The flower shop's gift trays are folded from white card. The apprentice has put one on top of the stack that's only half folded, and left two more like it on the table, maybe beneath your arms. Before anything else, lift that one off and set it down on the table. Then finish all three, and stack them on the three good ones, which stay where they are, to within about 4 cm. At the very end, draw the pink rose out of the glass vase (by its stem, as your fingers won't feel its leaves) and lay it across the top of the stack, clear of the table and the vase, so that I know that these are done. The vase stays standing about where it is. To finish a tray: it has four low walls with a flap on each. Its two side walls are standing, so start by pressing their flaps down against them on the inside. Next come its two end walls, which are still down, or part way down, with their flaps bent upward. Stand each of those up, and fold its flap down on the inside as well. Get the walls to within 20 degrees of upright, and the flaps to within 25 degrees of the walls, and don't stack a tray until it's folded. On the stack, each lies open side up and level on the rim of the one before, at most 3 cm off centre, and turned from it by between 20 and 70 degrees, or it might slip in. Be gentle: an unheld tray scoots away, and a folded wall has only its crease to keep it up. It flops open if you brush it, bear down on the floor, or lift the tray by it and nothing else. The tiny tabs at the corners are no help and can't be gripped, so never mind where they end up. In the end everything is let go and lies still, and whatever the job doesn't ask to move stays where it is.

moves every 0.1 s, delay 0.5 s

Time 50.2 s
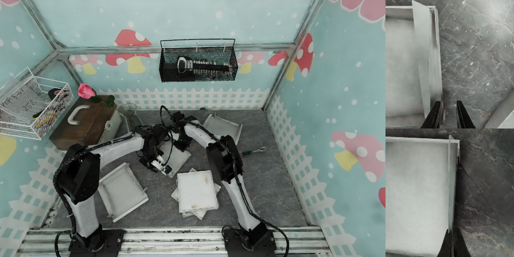C550 R485694375490598515553492584003 L452689346500600504439503421017

L502504500
L502504500
L502503500
L502502500
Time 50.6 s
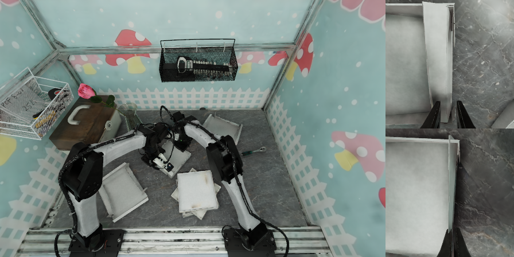C550 R485694374490598515553492584003 L454688348501600504439504421017

L502501501
L502501501
L502501501
L502501501
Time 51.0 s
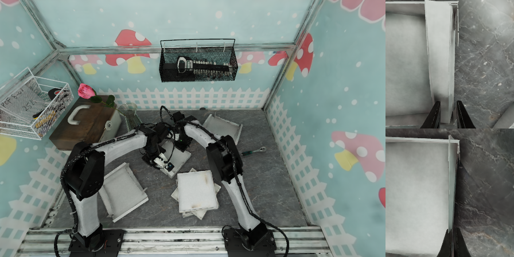C550 R485694374490598515553492584003 L454689348500600504439503420017

L502500501
L502500501
L502500501
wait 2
L500503500
L499506498
L498509498
L498512497
L498510497
L498511497
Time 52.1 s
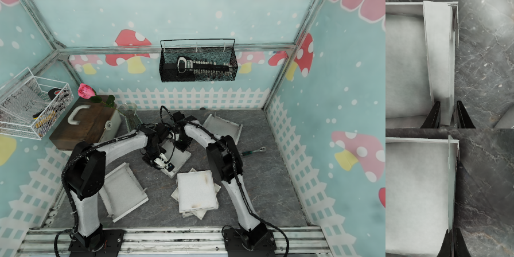C550 R485694374490598515553492584003 L454690348500600503439503421017

L498511497
L498511496
L497510496
L498508497
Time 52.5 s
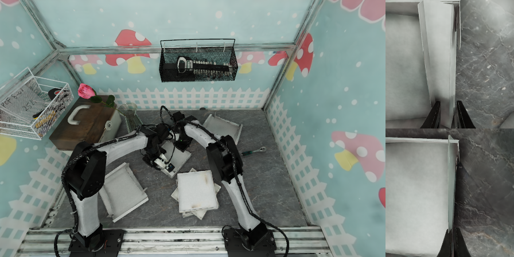C550 R486694374490598515553493584003 L454691348501600505439504421017

L498506497
L498505497499500500495
L499505498499500500495
L498505497499500500493
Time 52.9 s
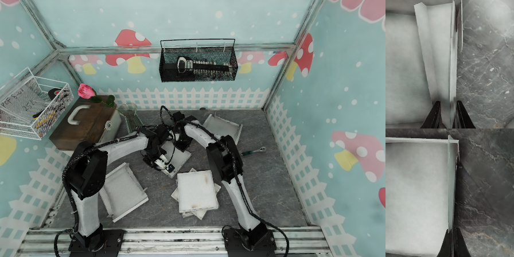C550 R486694374490598515553493584003 L454693348501600504439504421017

L498504498499500500494
L499504498499500500495
L500502500500500500495
R498499499 L501501501
